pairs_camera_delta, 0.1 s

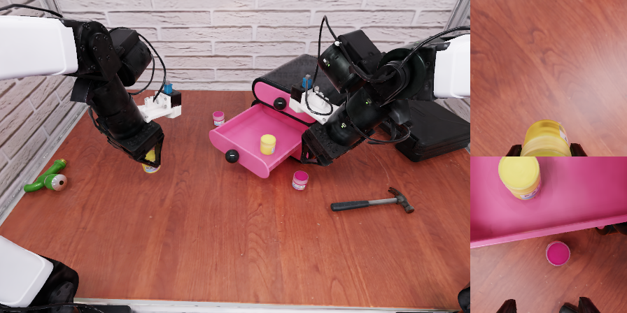R 156 -6 547, -25 42 87, 80 -41 43, 43. L -170 2 547, 14 59 79, 79 42 -45, 33. Camera 502, -1 -73 -68

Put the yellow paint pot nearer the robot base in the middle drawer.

R: position x=+0 y=+0 z=+0 grip=+1 | L: position x=+30 y=-31 z=+2 rotation rx=-0.5 ry=-1.8 rz=-1.7 grip=-11
